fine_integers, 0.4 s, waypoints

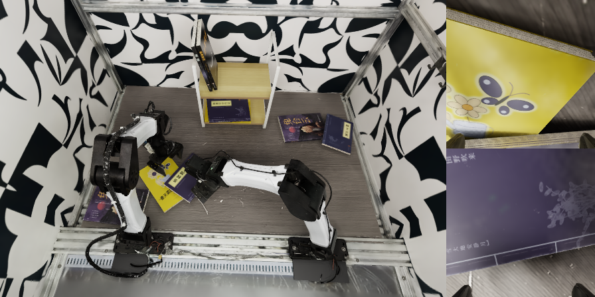R 202 95 37, 17 18 -97, 75 -66 1, 76. L 295 247 38, -17 -21 -96, 83 -55 -3, 90. Camera -125 38 904, 50 0 -86, 3 -100 2
20246,9523,3686,-27581,-12557,-3547,7612,29451,24713,3760,26527,14302,-3836,8993

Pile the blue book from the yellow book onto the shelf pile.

20426,9669,2450,-27248,-13006,-3607,7631,29382,24804,2368,26229,14648,-3713,8983
